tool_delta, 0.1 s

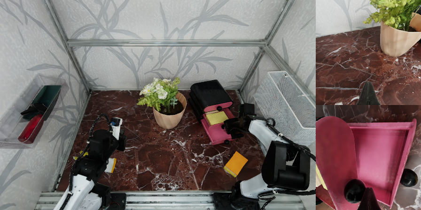R 383 788 470, -14 91 39, 23 42 -88, 0. L -168 675 394, 27 43 86, 95 -1 -30, 0. Camera 882, 0 77 64, 100 0 0

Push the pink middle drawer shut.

R506445517510504501500 L500500500
